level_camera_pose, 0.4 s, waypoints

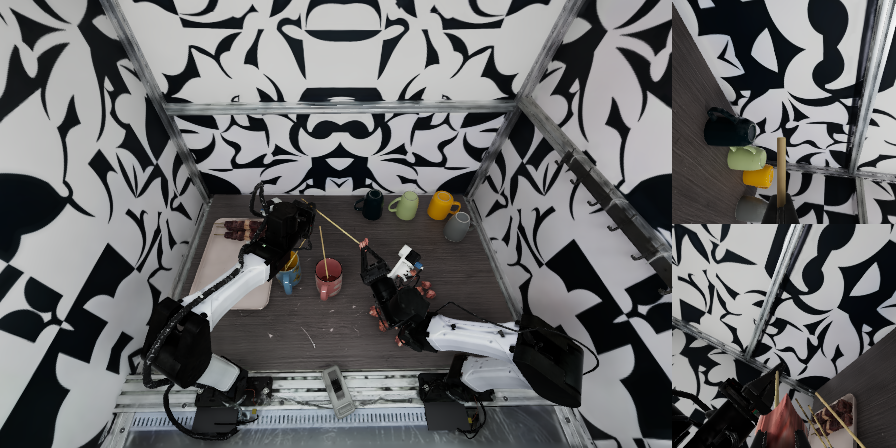R 86 628 409, -37 -17 92, 38 87 31, 16. L -64 629 564, 34 25 91, 18 -96 20, 3. Camera 909, 1 78 62, 100 -1 0
R522657352463483592538587531016 L484657391534525591518404520003

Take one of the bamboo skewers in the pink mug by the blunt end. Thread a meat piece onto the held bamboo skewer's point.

R522657352464483592538587531013 L491657387540525588520404519000
